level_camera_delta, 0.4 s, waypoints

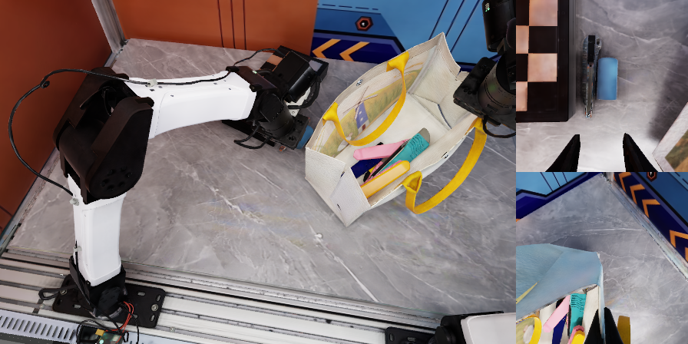R 369 406 398, 39 79 48, 73 5 -68, 4. L 66 597 502, 28 88 39, 85 -4 -52, 42. Camera 687, 0 83 56, 100 0 0

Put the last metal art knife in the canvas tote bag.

R500500500500500500496 L497516507503498504501
